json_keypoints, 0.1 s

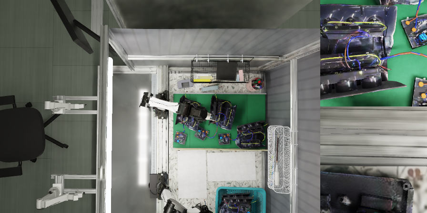R 270 -496 30, 3 -43 -90, -100 -1 -2, 38. L 297 228 278, 67 -18 -72, -26 -97 0, 24. Camera 19 247 1993, -2 3 -100, 100 0 -2
{"right": {"points": [267.3, -444.5, 138.5, 299.4, -495.8, 30.9, 241.3, -496.6, 29.7]}, "left": {"points": [216.4, 249.5, 364.4, 291.5, 207.1, 278.1, 302.8, 249.8, 278.3]}}

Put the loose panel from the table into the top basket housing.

{"right": {"points": [265.2, -444.4, 130.6, 275.1, -495.7, 22.2, 255.1, -495.8, 22.2]}, "left": {"points": [216.2, 249.5, 364.3, 291.5, 207.1, 278.2, 302.8, 249.8, 278.4]}}
